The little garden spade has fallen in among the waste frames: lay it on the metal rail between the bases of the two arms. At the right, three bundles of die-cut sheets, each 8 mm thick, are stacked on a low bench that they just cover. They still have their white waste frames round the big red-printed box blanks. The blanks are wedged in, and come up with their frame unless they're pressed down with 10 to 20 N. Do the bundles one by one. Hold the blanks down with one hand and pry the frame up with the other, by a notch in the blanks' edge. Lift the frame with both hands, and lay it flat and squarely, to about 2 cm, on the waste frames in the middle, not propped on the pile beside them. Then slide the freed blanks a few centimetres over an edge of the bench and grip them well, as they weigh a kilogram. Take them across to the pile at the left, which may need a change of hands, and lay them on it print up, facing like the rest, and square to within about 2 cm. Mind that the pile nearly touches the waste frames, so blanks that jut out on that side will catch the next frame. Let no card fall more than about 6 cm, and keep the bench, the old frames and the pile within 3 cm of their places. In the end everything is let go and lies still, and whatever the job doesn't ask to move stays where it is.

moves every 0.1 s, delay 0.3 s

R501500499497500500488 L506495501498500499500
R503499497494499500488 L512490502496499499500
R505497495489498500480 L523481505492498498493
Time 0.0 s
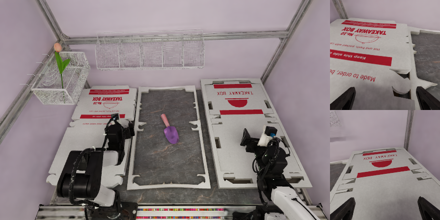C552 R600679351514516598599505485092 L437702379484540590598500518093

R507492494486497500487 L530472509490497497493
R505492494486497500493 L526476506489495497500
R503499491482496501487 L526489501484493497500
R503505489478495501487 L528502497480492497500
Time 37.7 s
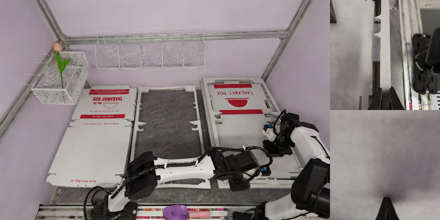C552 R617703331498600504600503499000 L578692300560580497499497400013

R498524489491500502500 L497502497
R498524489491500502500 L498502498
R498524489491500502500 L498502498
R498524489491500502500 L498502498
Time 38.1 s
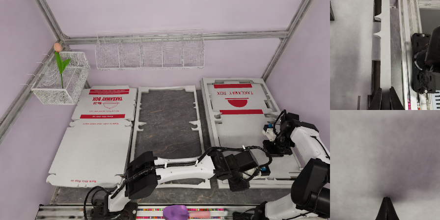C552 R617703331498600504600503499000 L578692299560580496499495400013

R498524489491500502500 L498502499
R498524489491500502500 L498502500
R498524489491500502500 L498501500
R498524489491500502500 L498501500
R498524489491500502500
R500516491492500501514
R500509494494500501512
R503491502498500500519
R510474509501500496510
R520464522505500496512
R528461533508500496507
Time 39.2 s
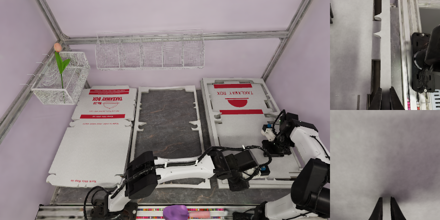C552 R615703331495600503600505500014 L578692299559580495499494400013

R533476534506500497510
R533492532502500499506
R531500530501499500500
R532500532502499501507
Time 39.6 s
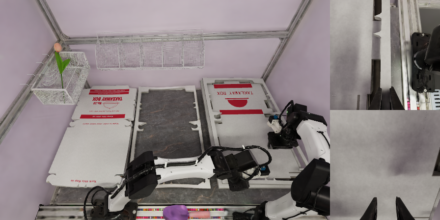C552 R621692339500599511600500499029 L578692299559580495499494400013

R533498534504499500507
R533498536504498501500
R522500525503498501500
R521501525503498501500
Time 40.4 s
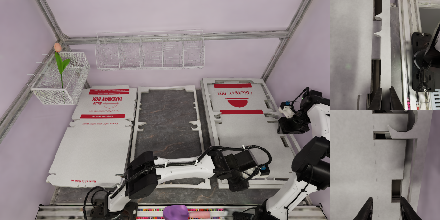C552 R640691357501599515600499499040 L578692299559580495500494400013

R513508514
R513508515502499501500
R511509512
R507510508
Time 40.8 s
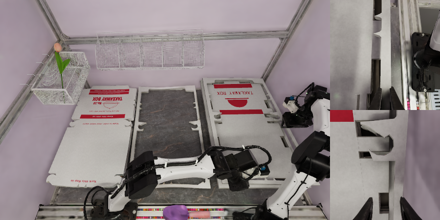C552 R646691363501598517600499499040 L577692300559580495500494400013

R506510508
R505511508
R505514507
R504514506
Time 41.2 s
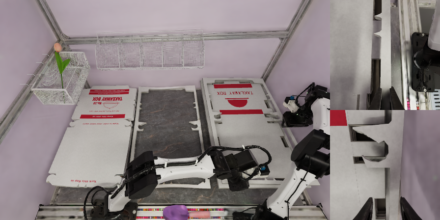C552 R648693365500599517600500500040 L577692300559581495500494400013

R504513506
R504514506
R504513506
R504510505
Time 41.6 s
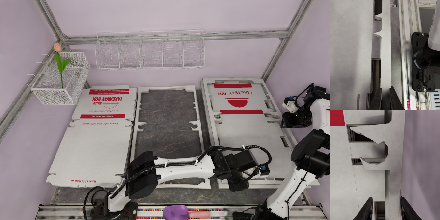C552 R648695366500598517600500500040 L577692300559581495500494400013

R504507506
R504507505
R503507505
R503507505
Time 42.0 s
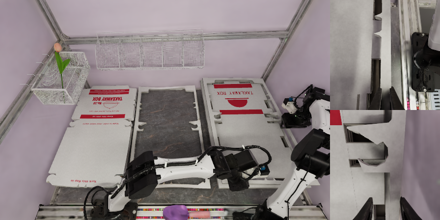C552 R648697366500598518600500500040 L577692300559581495500494400013

R503507504
R503506502
R502503501
hold
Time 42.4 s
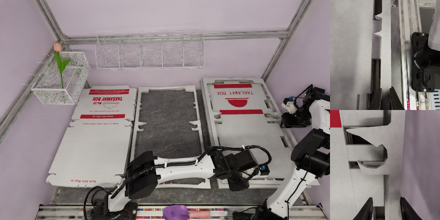C552 R649697367500598518600500500040 L577692300559581495500494400013

hold
hold
hold
R499499500500500500460
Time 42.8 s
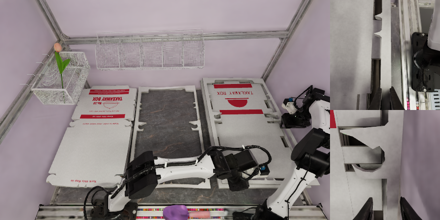C552 R650699367500598519600500500040 L577692300559581495500494400013

R499499500500500500460
R496499500500500501482
R496499499499500501488
R497499499499500501488
R497499499499500501488
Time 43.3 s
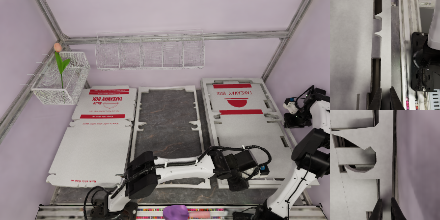C552 R651699367501598520600499499013 L577692299559581494501493400013

R496498500501500502490 L501500502503500500490
R496496501502500502490 L501501502505500501490
R496493503505500504490 L500501504508501502490
R495489506509500505490 L499502506511501503490
R495485506511500505490 L499501507513501504490
R495479508512499505490 L500501507515501504490
R493472506512499503490 L498496506514502503490
R488468504511500502490 L493492505513502502490
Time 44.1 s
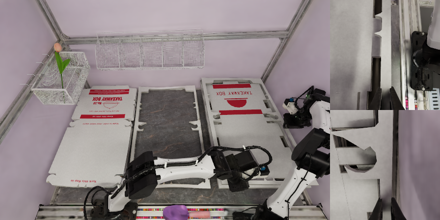C552 R650700367499598520600502499013 L577692299557582495501493400013

R475468504510500501490 L478493506511502501490
R465469503509501499490 L464493509510503500490
R467472504508502499490 L463492510509503500490
R465473506508503499490 L462492511509503499490
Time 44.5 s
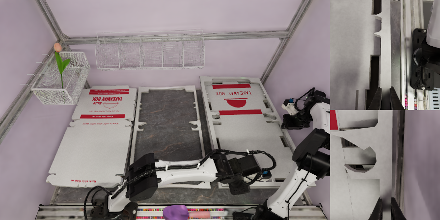C552 R649700367494597523600506501012 L576693297555584499503497400013

R466476506508503498490 L461496512509504499490
R463479505507504498490 L457499513509504499490
R460479504507504498490 L453497513508504499490
R461479504507504498490 L453497513508505499490
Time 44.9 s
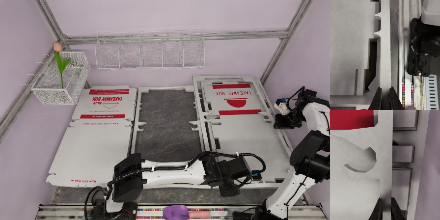C552 R637698367492597524600507503012 L566691295554584500503498400013

R463479504507504497490 L454498513508505499490
R463479505508504497490 L455498513508505499490
R462480505508504497490 L455499513508504499490
R463480505508504497490 L455499513508504499490
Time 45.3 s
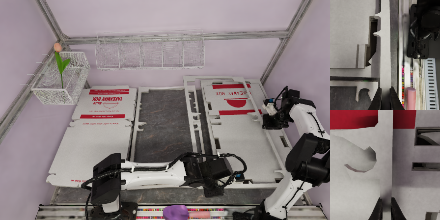C552 R621698366492597524600507503012 L550691295554584500503498400013

R462479506508504497490 L455499513509504498490
R461480506508504497490 L454499514509504498490
R461480506508504498490 L455500514509504499490
R462481505508504498490 L455499514509504499490
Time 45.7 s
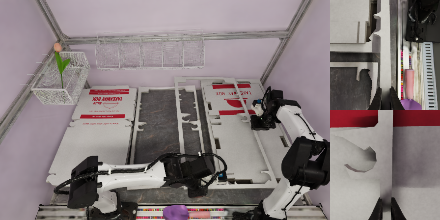C552 R607698366493597523600507502012 L536691295554584499503497400013

R462481506508504498490 L455499513509504499490
R462481506508504498490 L455500513509504499490
R461480507508503498490 L455500513509504499490
R461481507509503498490 L455500513510503499490
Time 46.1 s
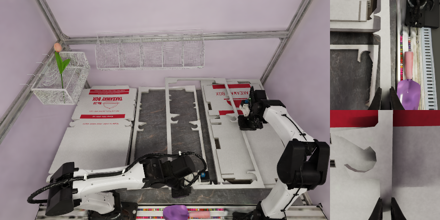C552 R593698365493597522600506502012 L521691295554584499503497400013

R461481508509503498490 L456501513510503499490
R460481509509503498490 L456501513510503499490
R460481511509503498490 L456501514510503499490
R459481513509502498490 L457501514510502499490
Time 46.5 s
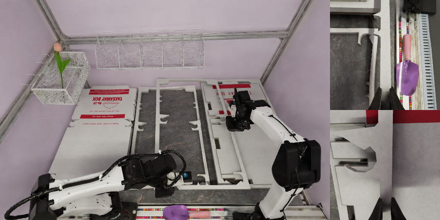C552 R578698364494597522600506501012 L506691294555584498502496400013

R457485513508501498490 L456502513509502499490
R457489511507501498490 L456504512508502499490
R462491510507502499490 L460504511508502500490
R468500510506502498490 L467513510508502499490
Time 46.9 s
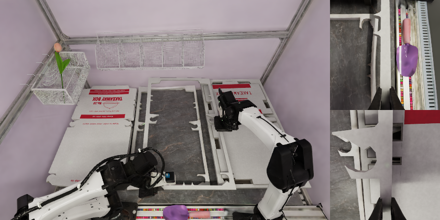C552 R566696364495597524600505500012 L494691295555583498501497400013

R474509510506501498490 L472521511509502498490
R483521512506501498490 L483534512509502498490
R491525512506501499490 L491537512509502499490
R499522511506502499490 L497532513509502499490
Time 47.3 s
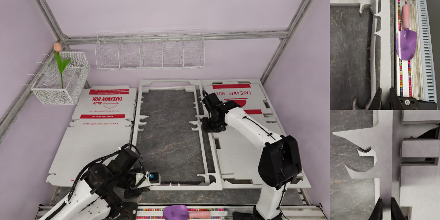C552 R552698364496597524600504500012 L479693294556583497501496400013

R499509513507501500490 L499520515510502500490
R498497515508501501490 L498510516512502501490
R498491516508501501490 L498504517512502501490
R498491515508501501490 L498504517512502501490
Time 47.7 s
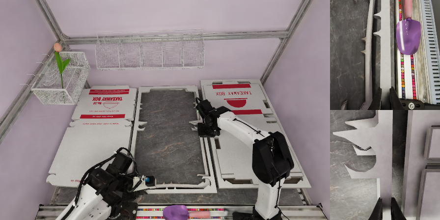C552 R549709363498598521600502500012 L476703293558581495501493400013

R499490515508501500490 L498503516512502501490
R499491515508501500490 L499503516512502501490
R499491513507501500490 L499502514511502501490
R500492510506501500490 L500501512509502500490
